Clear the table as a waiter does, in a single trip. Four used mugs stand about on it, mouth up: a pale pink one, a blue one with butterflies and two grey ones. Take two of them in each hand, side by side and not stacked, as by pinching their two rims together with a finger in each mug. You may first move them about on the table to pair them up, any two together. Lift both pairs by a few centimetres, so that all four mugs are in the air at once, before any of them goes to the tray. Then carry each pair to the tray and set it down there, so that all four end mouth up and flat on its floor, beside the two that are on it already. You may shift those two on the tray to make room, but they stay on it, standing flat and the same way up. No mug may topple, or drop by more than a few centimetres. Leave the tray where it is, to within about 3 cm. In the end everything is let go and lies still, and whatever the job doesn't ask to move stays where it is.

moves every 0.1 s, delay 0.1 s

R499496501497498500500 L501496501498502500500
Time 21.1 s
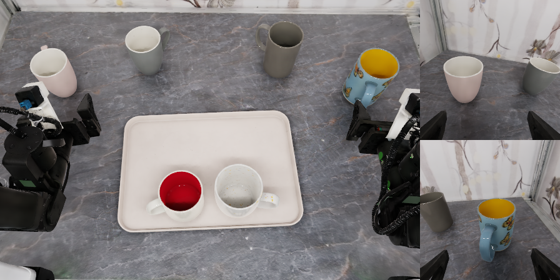C564 R582649342506516598600504493094 L422652349493519598599487509094

R497491502494496500500 L502492502495504500500
R494480505489493499490 L504481504491508500492
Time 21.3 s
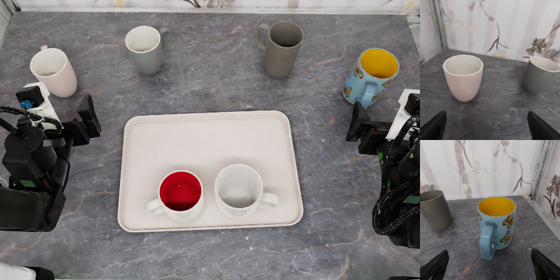C564 R582649342506519598600504493094 L422652348494521598599488509094

R491473509486490499490 L504474507488510501492
R487478510480487498488 L507475507483513502490
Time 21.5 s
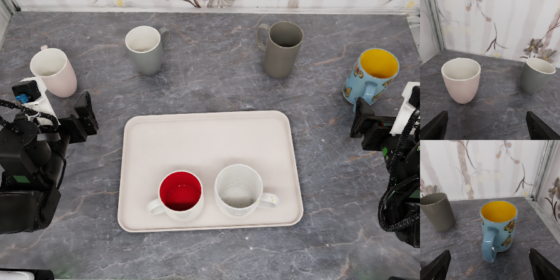C564 R582643343503519598600504496087 L423647349497521598599487506089

R483493508473486498493 L511487504476516503494
R477506508469486497491 L514499503473516504492
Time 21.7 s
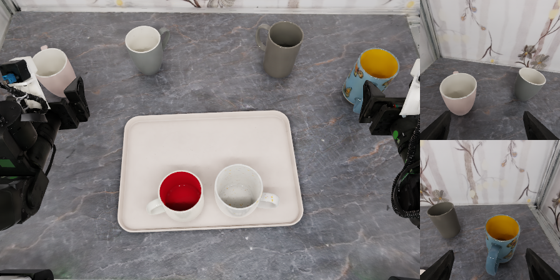C564 R581636345500521598600503500081 L423640351500522598599488502084

R473509508470486497494 L516504502473516504495
R469512512473487497492 L520507505473516504491
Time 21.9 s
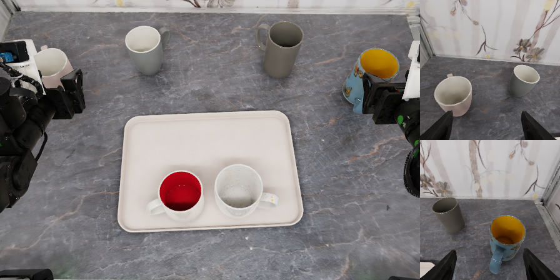C564 R578632349493535593600502507074 L425635353508534594599490495078

R464516515475488497494 L523505509474516505493
R464516517478489496493 L528508514476515505492
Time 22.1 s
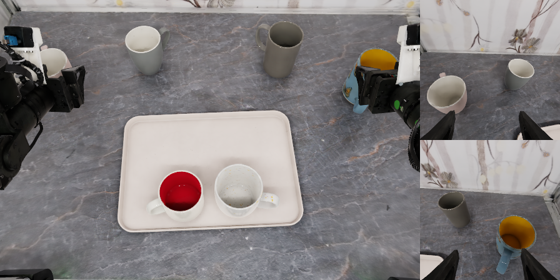C564 R574632352488546588599502513069 L427634355514544589599491489072

R465511518482491496495 L533511515478515506495
R468506520485492495493 L535512515479515506492
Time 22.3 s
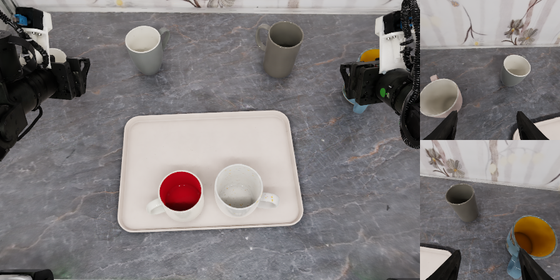C564 R567635356482555581598503519065 L431633359518553583598492483067

R469504521486493495495 L533511517481514507494
R470503522486493494494 L531507518482513507492
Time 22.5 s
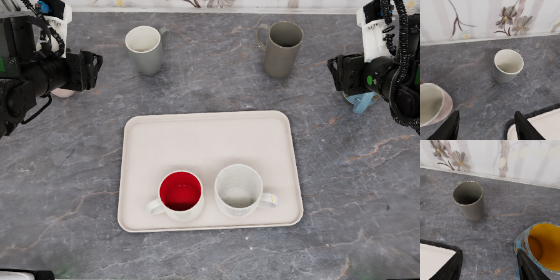C564 R561635360479561576597503524060 L437635363522562575597493477062

R470504522486493494500 L530506518483513507495
R470505521486493493493 L530506517483512508493
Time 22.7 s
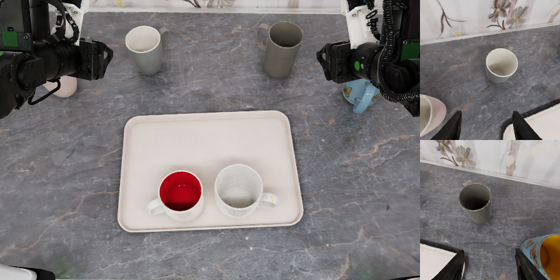C564 R556635365478566571596503528057 L442635367525568569596495471057

R470506520485493493495 L530507516483512508495
R470507519485493493493 L530508515483512509493
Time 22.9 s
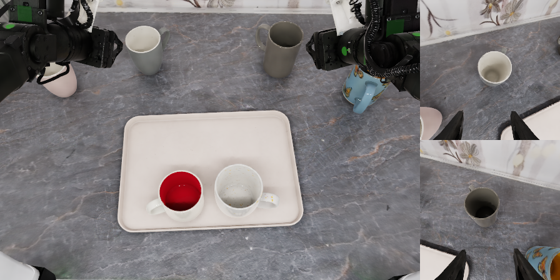C564 R551635370476571567595502531052 L448635371526573563594496466053

R470507518485493493495 L528509515483512509495
R473508515485493492494 L523510512484511509493
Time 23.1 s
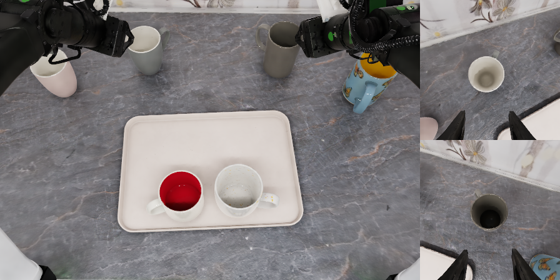C564 R546634375476575562594502535048 L453634376527578556592496460049

R475509512486493492500 L520511508485509509500
R485510503488495494500 L511511499488506508500
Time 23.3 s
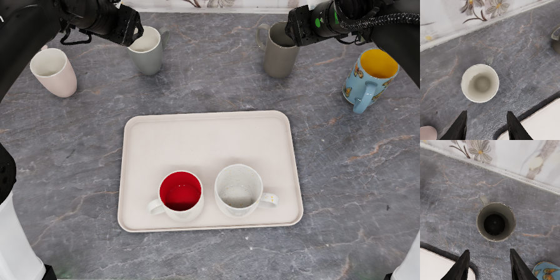C564 R541634380475578557592501538045 L458634380528582551590497456045

R489512499489496494500 L509511497489505507500
R490512499489497494500 L508512498490505507500
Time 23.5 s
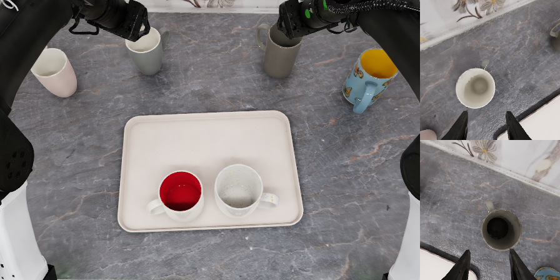C564 R538634382476581553591501541044 L460635381527585546588497453044

R491509502492497496500 L506509501493504505500
R491513501493497496500 L505513499493504505500
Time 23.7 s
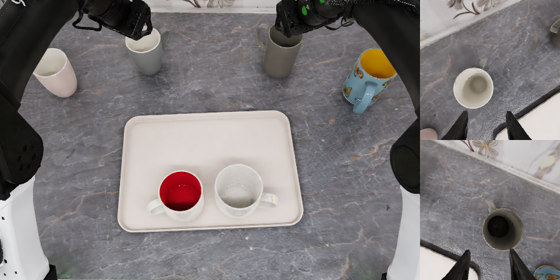C564 R536635384477583550591500541044 L462635382526586543587498451044

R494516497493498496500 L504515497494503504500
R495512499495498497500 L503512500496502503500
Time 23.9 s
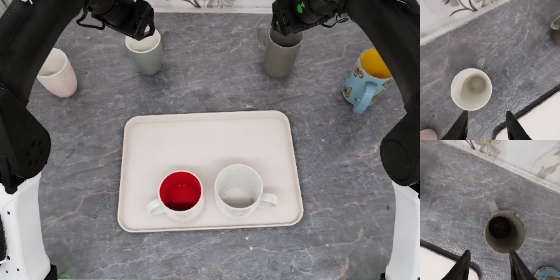C564 R535636384477585548591500542044 L462637382525588540587498450044

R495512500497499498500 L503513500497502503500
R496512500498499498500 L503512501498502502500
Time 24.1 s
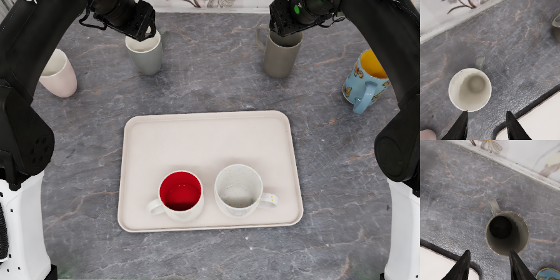C564 R535637384478586546590501543044 L463638382525589539586498450044

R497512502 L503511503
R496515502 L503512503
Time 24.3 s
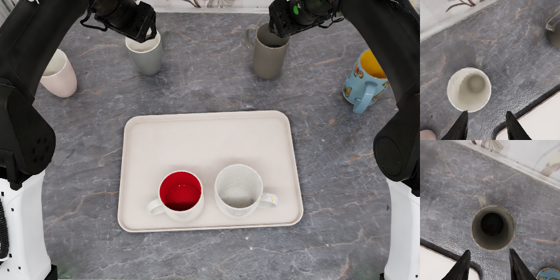C564 R534638384478586546590501543044 L463639382525589538586498449044

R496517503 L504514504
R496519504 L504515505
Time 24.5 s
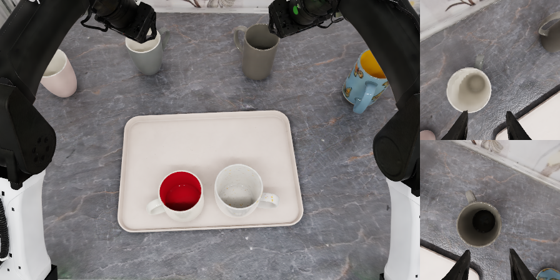C564 R534638384478586546590500543044 L463639382525589538586498449044

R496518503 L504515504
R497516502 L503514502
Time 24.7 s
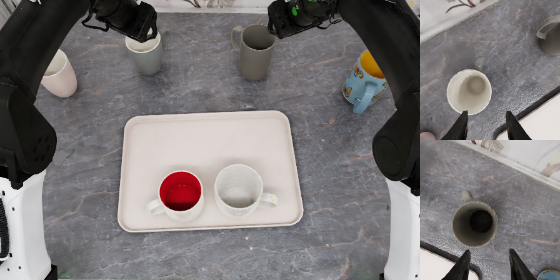C564 R534639385478586546590500543044 L463640383525589539586498449044

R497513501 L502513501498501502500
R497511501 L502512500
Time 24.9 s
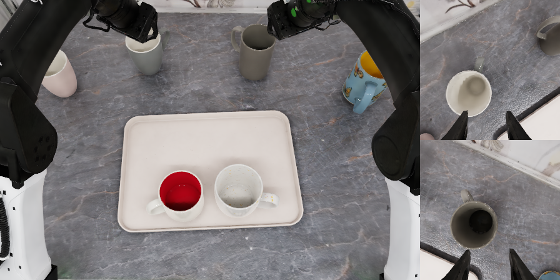C564 R534640385478586546590500543044 L463640383525589539586498449043

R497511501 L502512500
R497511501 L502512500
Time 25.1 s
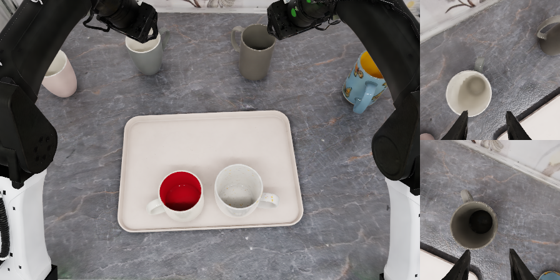C564 R534640385478586546590500543044 L463640383525589539586498449043

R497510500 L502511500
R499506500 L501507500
